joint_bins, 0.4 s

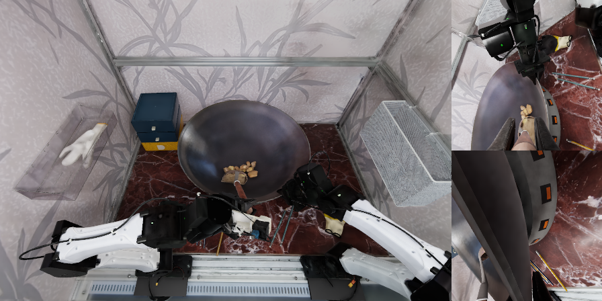R joints 34 59 44 -37 -9 94, 226 -127 163, 43 46 -78, -71 -36 -61, 6. L joints -80 56 66 -38 -20 42, 102 6 338, 46 -77 -45, -70 0 -71, 19. Camera -117 70 881, 60 1 -80, 1 -100 -1

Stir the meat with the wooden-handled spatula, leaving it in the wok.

128 128 128 128 128 128 0 156 111 77 178 149 158 0
